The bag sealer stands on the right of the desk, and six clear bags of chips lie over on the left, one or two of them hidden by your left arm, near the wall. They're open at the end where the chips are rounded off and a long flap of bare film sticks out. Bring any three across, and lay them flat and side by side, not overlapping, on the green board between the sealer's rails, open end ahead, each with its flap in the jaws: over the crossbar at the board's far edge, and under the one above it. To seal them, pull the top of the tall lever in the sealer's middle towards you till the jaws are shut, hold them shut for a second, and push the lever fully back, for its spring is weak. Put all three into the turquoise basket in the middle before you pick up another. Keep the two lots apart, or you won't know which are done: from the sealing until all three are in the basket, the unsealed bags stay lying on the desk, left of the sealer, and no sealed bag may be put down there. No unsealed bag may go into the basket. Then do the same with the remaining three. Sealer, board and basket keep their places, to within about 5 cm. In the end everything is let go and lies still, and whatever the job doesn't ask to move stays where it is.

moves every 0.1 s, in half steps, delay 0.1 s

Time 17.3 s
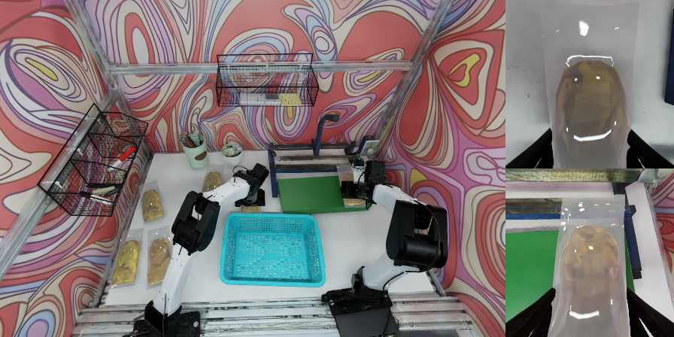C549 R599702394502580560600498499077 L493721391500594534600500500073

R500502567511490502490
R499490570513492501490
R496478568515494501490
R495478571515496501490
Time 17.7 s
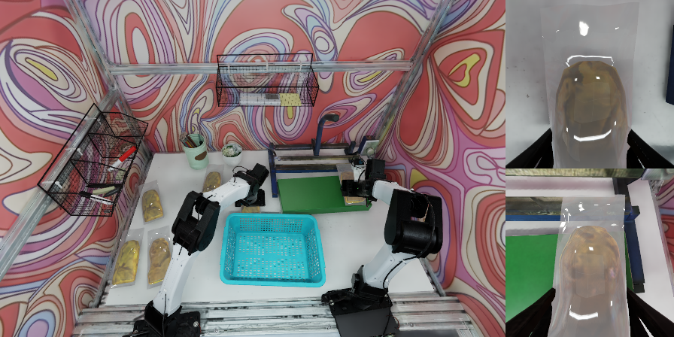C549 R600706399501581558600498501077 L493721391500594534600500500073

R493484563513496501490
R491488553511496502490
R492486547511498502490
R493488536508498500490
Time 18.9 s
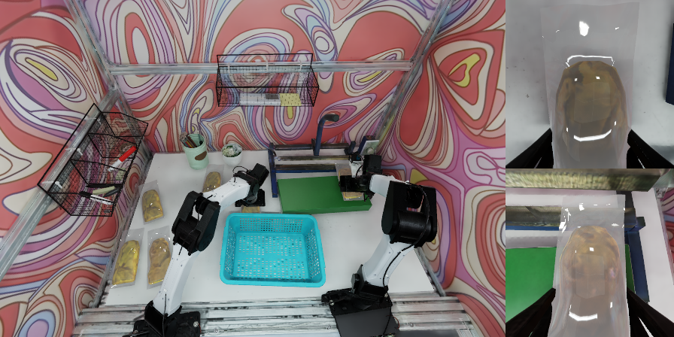C549 R599708405500582558600499502077 L493721391500594534600500500073

R498492519
R497490515
R496492511
R498494509
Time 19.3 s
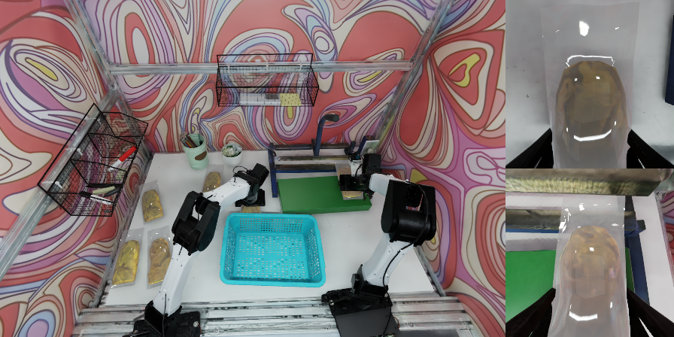C549 R599708406500581558600498502077 L493721391501594534600499500073

R499496506
R501496504
hold
hold
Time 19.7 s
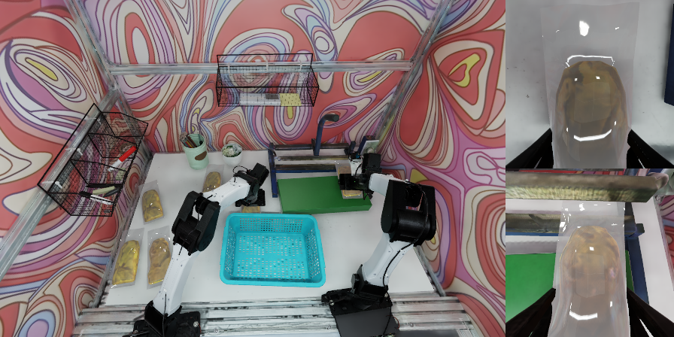C549 R599707407500580559600498502077 L494721391501594534600499500073

hold
R500500500500498500516 L500500498500500502521
R500500500500498500516 L500500498500500502521
R500500500500498500514 L500500498500500502518
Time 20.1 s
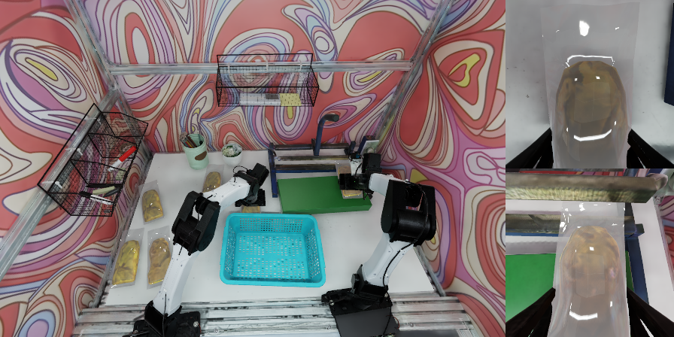C549 R599707407500580560600498502085 L494720391501594534600499500083

R499504496
R499508494 L496502499
R498508492 L494502499
R500484490 L495480497
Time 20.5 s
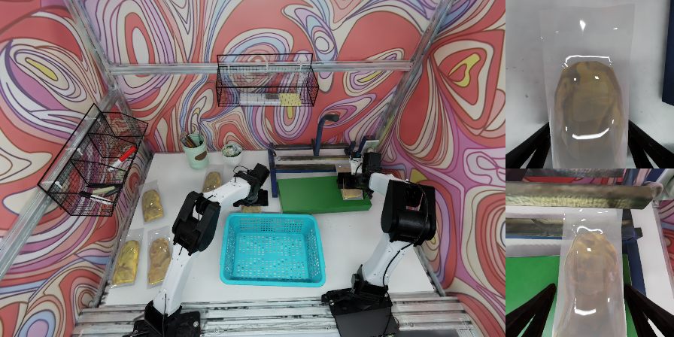C549 R599706408500579561600499502092 L494720391501594534600500500092

R499460486 L495458495
R494430483 L493428495
R488404480 L489404496
R470406484498500498500 L469402507504500499500
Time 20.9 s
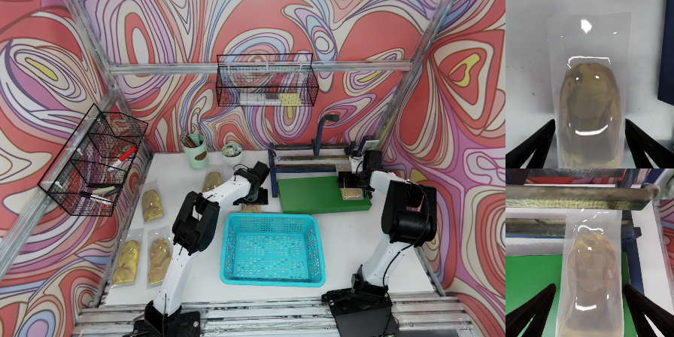C549 R599702407499581559600499502092 L494717391499594533600501500092

R453426483494500499500 L450406515506502499500
R437464483487502499500 L428424526508504498500
R436490479484504499500 L413440541512504497500
R457496481485508499500 L426456536510504498500
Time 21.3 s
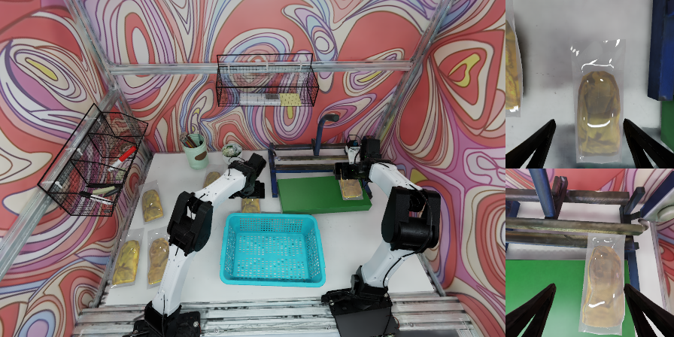C549 R590691408496580559600500507092 L488708394499594535600502499092

R463492488487510497500 L431468533509506496500
R459492492489510496500 L436472536511510496500
R465498491489510496500 L451472529511510494500
R457508491487508497500 L442466537515510493500
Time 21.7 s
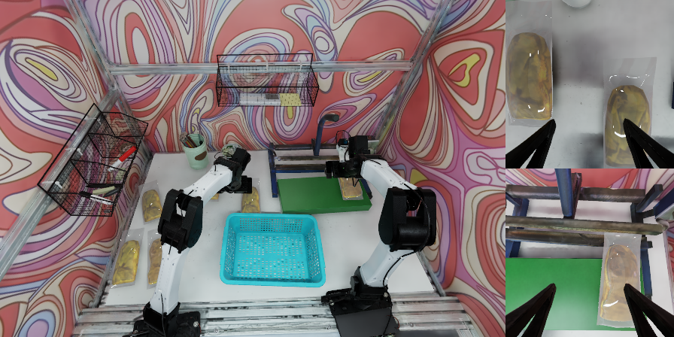C549 R581689408496583556600500507092 L476708399497593536600503499092

R457516489483510498500 L436462543519510494500
R465514491487510497500 L446462534517510494500
R457514489487510497500 L441464537519510494500
R454514487487510495500 L437466540519510494500
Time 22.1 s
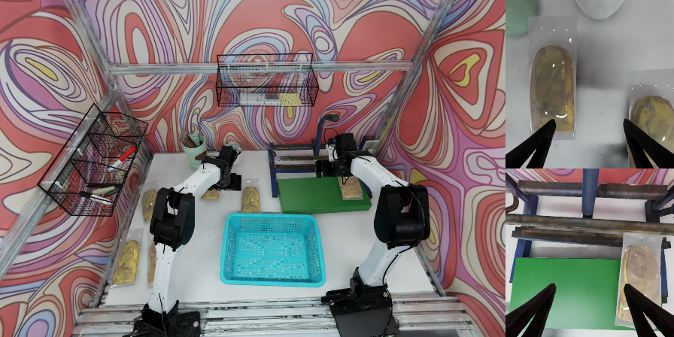C549 R572690408495585552600501507092 L466708404498592539600503498092

R463512490489510494500 L450468533519510492500
R457512489489510494500 L442472537519508494500
R456514487489510494500 L437476540521510493500
R467512489489510494500 L450474535521510493500
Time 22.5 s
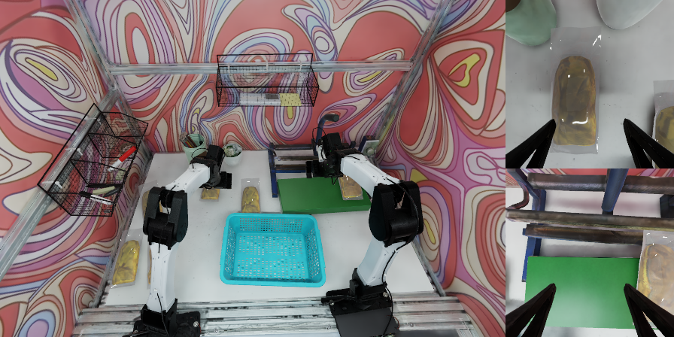C549 R563691407496587549600501507092 L456710408499591542600503496092

R454514485489510494500 L469470525517508494500
R447516483489510494500 L490464519515508495500
R433516482489510494500 L505460513513508493500
R426518479489510494500 L508462509511508494500
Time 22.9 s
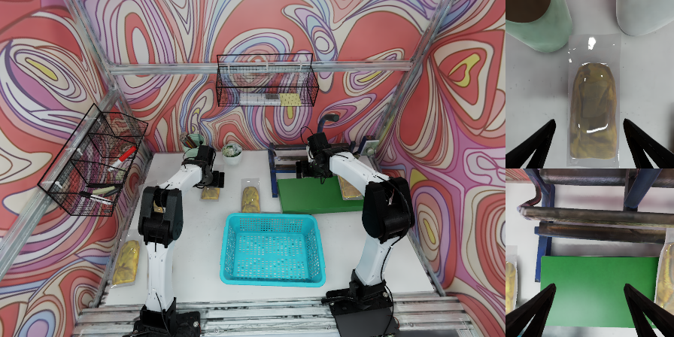C549 R552693407495589546600501507092 L449711411500589545600503496092

R457514483490512494500 L506462509511506494500
R461514482490512494500 L506462509511504494500
R457512479490512492500 L506466507511504496500
R466510485492512491500 L503474505507502496500
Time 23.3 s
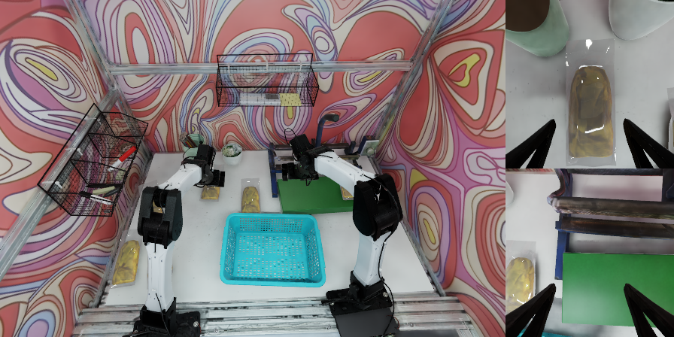C549 R540694405495590542600503507092 L450708412502588547600501493092

R454514477492510491500 L500490502
R451516474492510491500 L500504500
R465514479494510491500 L498510498
R456516477494510491500 L498510498
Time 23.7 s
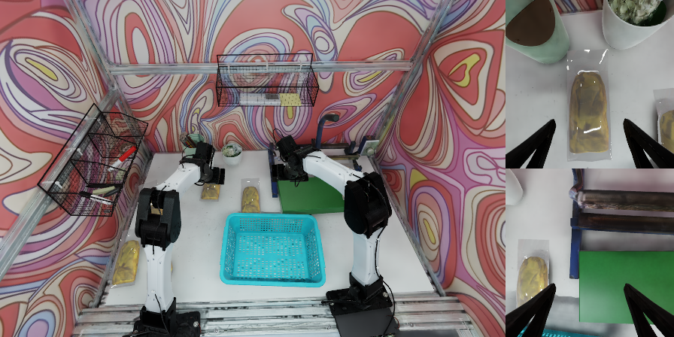C549 R529695403495591540600503506092 L451705412504586550600500492092

R451518474494510491500 L498508498
R463514479494510491500 L498508498
R453518473494510491500 L498508498
R455520471494510489500 L498508498
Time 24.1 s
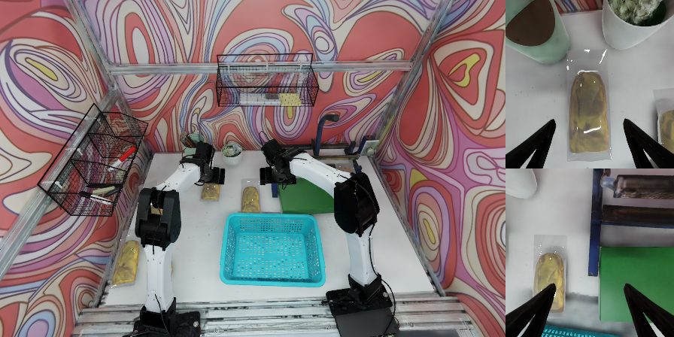C549 R518697400494592538600504506092 L451705412504586550600500492092

R462520475496510489500 L498508498
R456524468496510489500 L498508498
R460524468496510489500 L498508498
R461522472497510488500 L498508498
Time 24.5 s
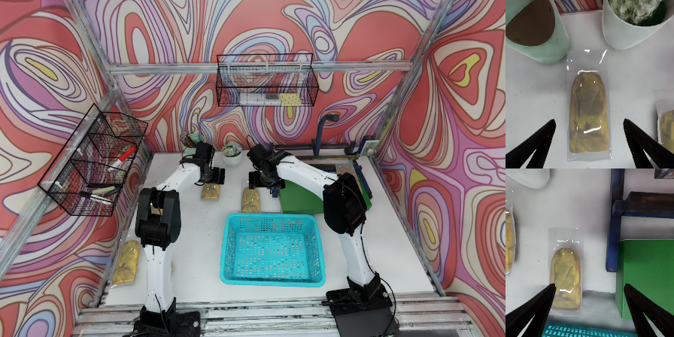C549 R507699396494593536600504506092 L451705412504586550600500492092

R484518481499510488500 L498508498
R492516483499510488500 L498508498
R497514486499510488500 L498508498
R493514487500508490500 L498508498
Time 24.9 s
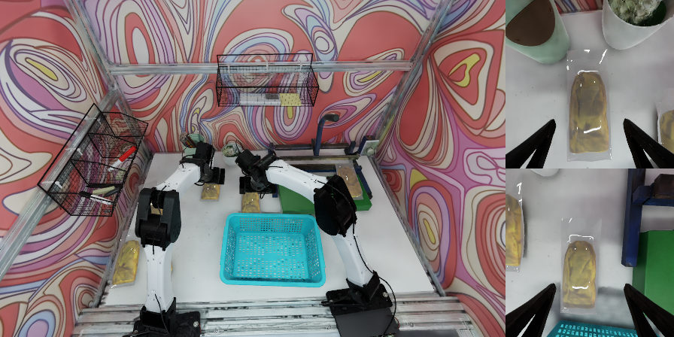C549 R500701393495593535600504505092 L451705412504586550600500492092

R495516487500508490500 L498508498
R497516484499506488500 L500506498
R499514488501506487500 L500506498
R502512491501506487500 L500506498
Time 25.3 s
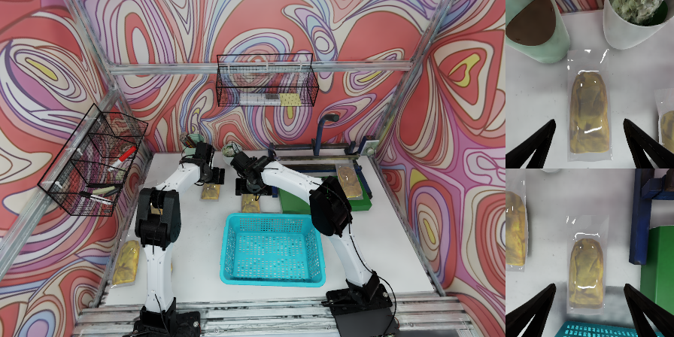C549 R496702392495594535600504504092 L451705412504587550600500492092

R506512490501506487500 L500504498
R505512493501506487500
R509510494501506487500
R513510495501506487500
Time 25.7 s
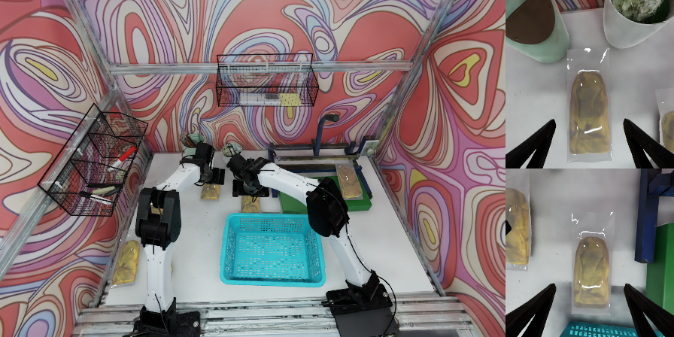C549 R493703391495593535600504504092 L451706412504587550600500492092

R518508496499506488500
R520508498501504487500
R520508498501504487500
R520510498501504487500
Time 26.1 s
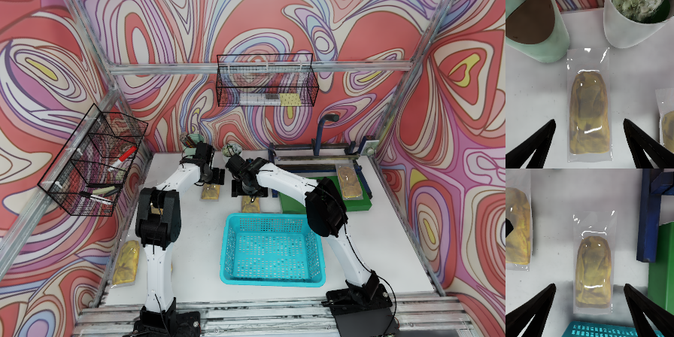C549 R493703390496593535600504503092 L451706412504587550600500492092

R518510498500504490500
R514508497500502492500
R507506496
R503502497
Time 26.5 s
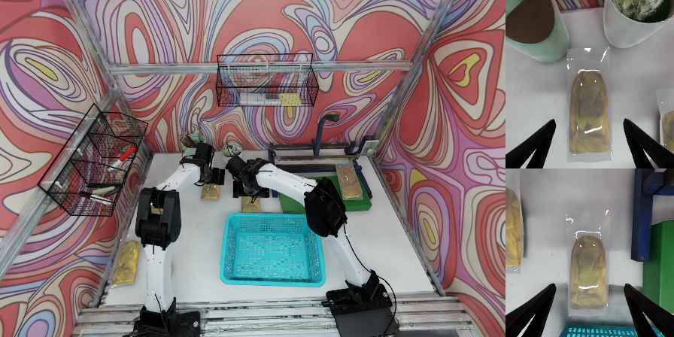C549 R495704390500593536600499502092 L451706412504587550600500492092

hold
hold
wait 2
R500514498 L500512502
R496526499 L499524504
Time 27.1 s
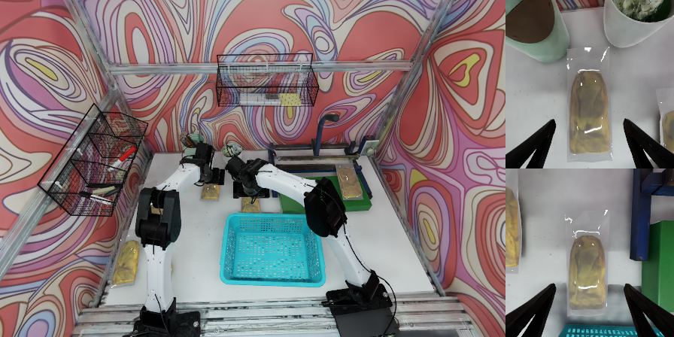C549 R495704390501593536600498502092 L451706412504587549600500492092

R490544500 L499542506
R486552503 L499550513
R485552505 L499542516
R488544509 L502530520508498498500
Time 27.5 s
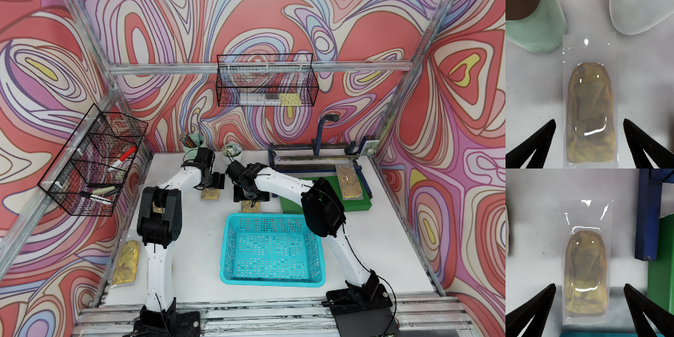C549 R495711389502594535600497502092 L450713411503589546600500493092

R486532511503500505500 L503518524510500500500
R488526511503500505500 L505512523510500500500
R490524510 L505510522510500498500
R491524508 L506512517508500498500
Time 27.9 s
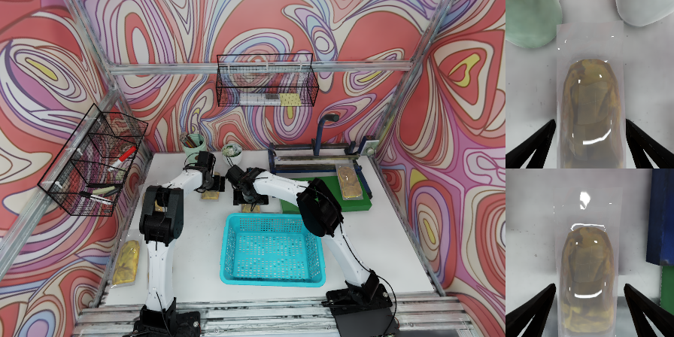C549 R494716389502594535600497502092 L450718412503588547600500493092

R493524508 L505512515508500498500
R495522507 L503512516506500499500
R495522507 L503510516506500499500
R495516507 L505504515506500499500
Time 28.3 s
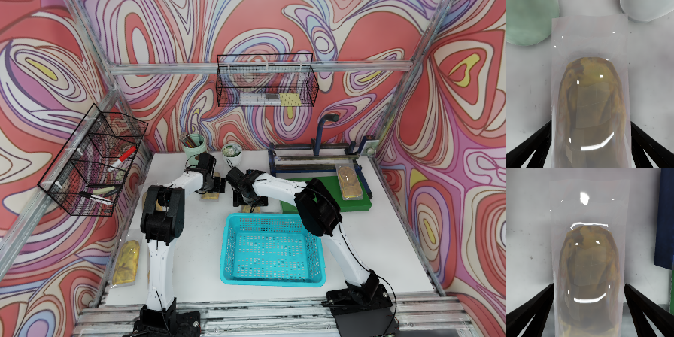C549 R494719390502594535600497502092 L450721412503588547600500493092

R495510507 L503498514506500499500
R497506505 L503496514506500499500
R497504505 L503496512506500499500
R497506505 L504496511506500499500
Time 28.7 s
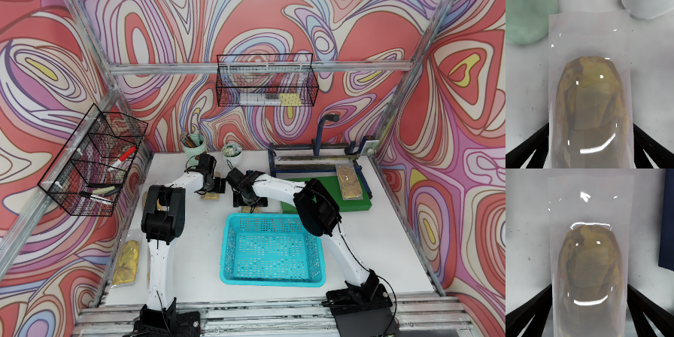C549 R494720390501593536600498502092 L450722412503588547600500493092

R499504504 L503496512506500499500
R498504502 L502496510
L503498505
L503498503
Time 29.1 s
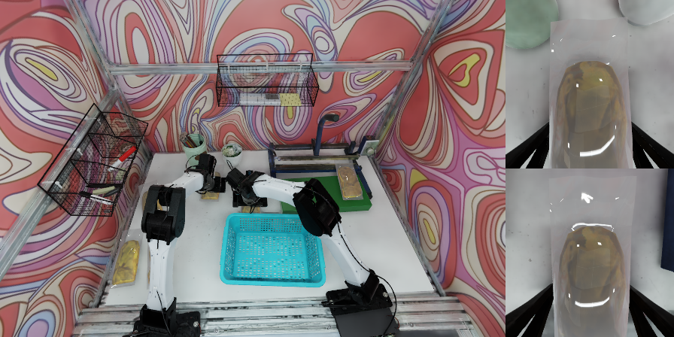C549 R493720390501593536600498502092 L450721413504587549600500493092

hold
hold
hold
R500502498498500500460 L502500500500500500460
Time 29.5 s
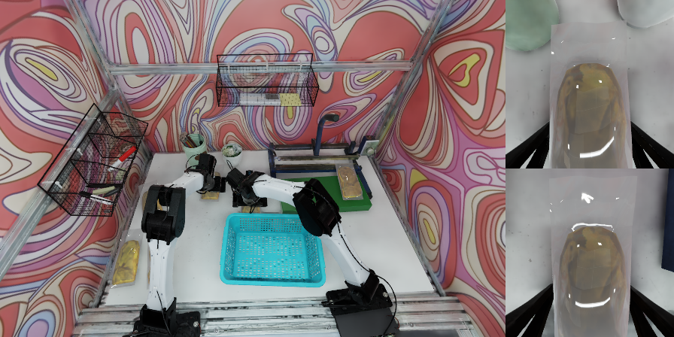C549 R493721390501593536600498502092 L450721414504587550600500493092

R500502498498500500460 L500500500500500500460
R500500498500500500460 L500500500500500500460
R500500498500500500460 L500500500500500500460
R500502498500500500460 L500500500500500500460
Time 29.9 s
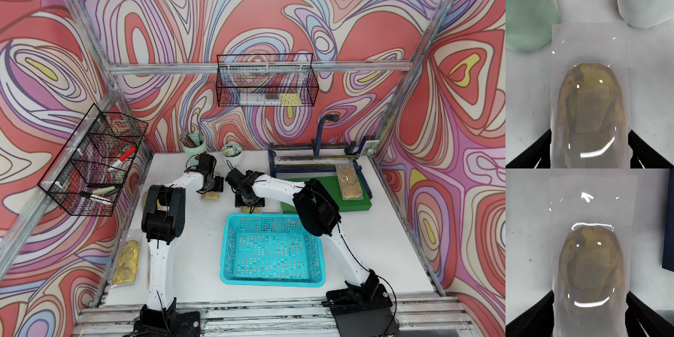C549 R493721390501593536600499502073 L450721414504587550600500493073

R500500500500500500460 L500500500500500500460
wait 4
R502476500 L502480498
R504450499 L505458497
R522428506 L521442491498496500490
R536404517502498502490 L537426484498494500490
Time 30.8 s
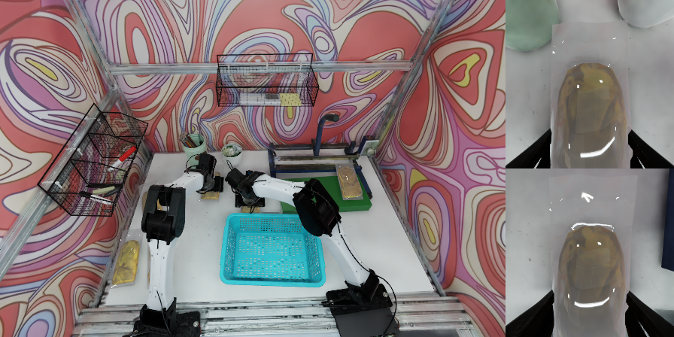C549 R494721390502594535600497502073 L450721413504587549600500493073

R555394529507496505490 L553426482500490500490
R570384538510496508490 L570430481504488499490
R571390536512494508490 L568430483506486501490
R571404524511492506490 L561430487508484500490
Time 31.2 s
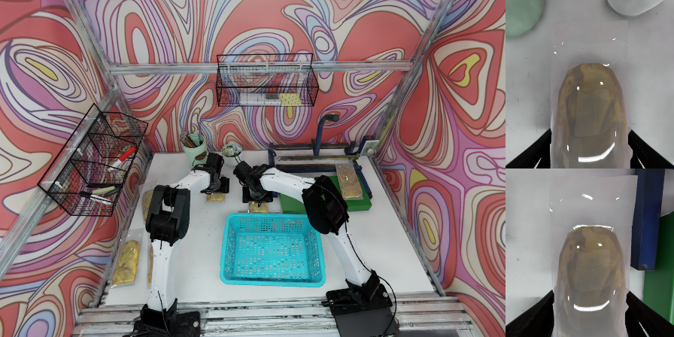C549 R503713393503594533600497501071 L458720409502590544600500497073

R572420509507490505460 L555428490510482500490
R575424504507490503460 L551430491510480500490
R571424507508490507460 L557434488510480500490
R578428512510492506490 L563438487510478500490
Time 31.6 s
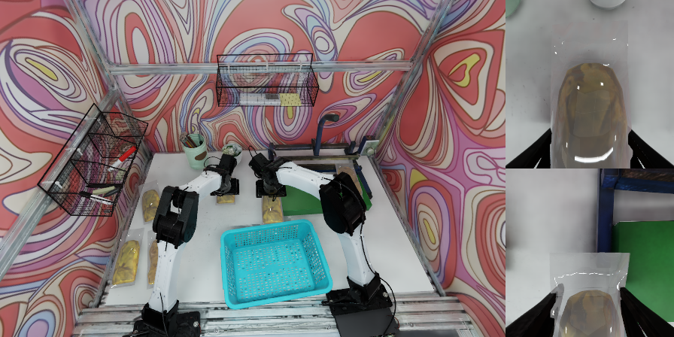C549 R516708393503595531600496503070 L468719406499590543600500503073

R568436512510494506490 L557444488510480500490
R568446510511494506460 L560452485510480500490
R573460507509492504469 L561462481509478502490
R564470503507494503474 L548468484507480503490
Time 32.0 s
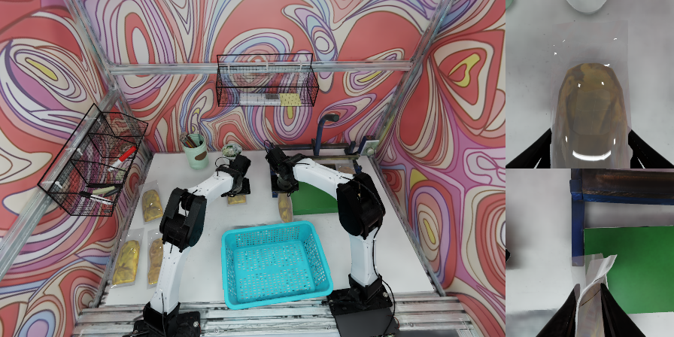C549 R528702395501594534600498503019 L479715403496589545599499510073

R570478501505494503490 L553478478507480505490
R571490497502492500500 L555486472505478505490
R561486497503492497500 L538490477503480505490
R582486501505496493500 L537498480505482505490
